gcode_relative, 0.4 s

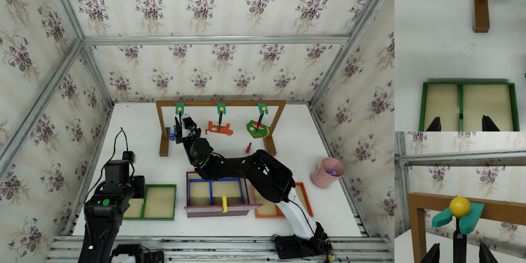R 468 101 234, 94 24 23, 25 -97 1, 38. L 238 281 181, 63 -6 -78, -10 -100 0, 38. Camera -109 95 891, 61 -6 -79, -10 -99 0

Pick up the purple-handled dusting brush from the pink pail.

T1 G91 G1 X-35.3 Y-25.9 Z-6.3 A-0.2 B3.4 C-0.6 S38.2
T2 G91 G1 X0.0 Y0.0 Z0.0 A0.0 B0.0 C0.0 S38.0
